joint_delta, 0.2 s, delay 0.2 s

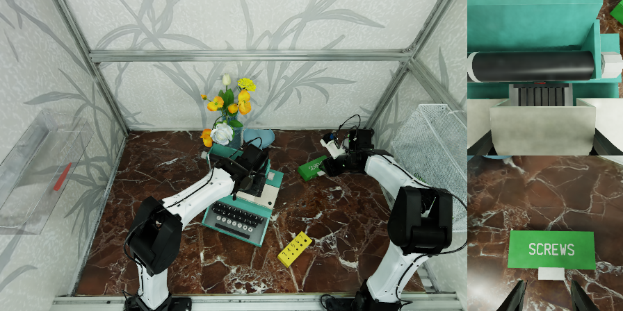R joints -3 111 82 -31 -17 -26, 475 -281 96, 50 26 -83, 46 -89 0, 49. L joints -39 108 89 -43 -10 -16, 372 29 129, 44 -18 -88, -36 -93 1, 80. Camera -79 74 873, 61 0 -79, 0 -100 0

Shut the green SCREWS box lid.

R481450515431491485501 L503500499500499499490
